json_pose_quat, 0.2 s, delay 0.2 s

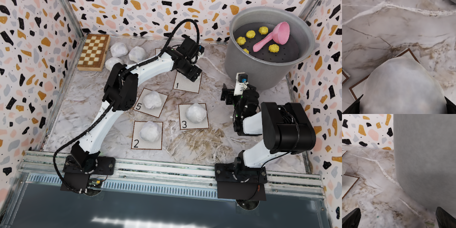R 365 -293 105, 96 2 -27, 4 -100 8, 92. L 467 -102 62, 42 -36 -83, -65 -76 0, 79. Camera -169 -36 844, 45 2 -89, 5 -100 0
{"right": {"position": [0.365, -0.293, 0.105], "rotation": [0.018, 0.797, 0.042, 0.602], "gripper": 0.092}, "left": {"position": [0.467, -0.102, 0.062], "rotation": [0.100, 0.898, -0.333, 0.270], "gripper": 0.079}}

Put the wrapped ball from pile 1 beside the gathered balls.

{"left": {"position": [0.466, -0.101, 0.092], "rotation": [0.105, 0.893, -0.331, 0.285], "gripper": 0.077}}
